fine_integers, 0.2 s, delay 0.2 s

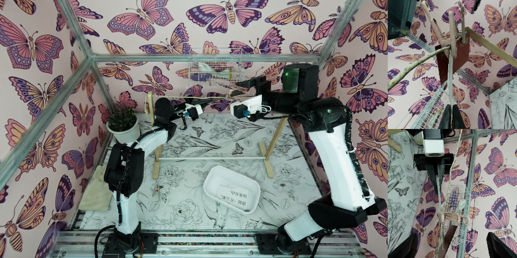R 350 -95 482, 66 64 -39, 37 17 91, 79. L 438 -5 386, 17 -95 26, -49 -31 -81, 1. Camera -117 57 865, 65 0 -76, 1 -100 0
34976,-9504,48224,10613,21033,14810,7950,43770,-462,38628,6408,-16231,22310,81

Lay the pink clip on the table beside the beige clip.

34762,-9573,47998,10606,21105,14793,7998,43768,-463,38626,6403,-16238,22324,0
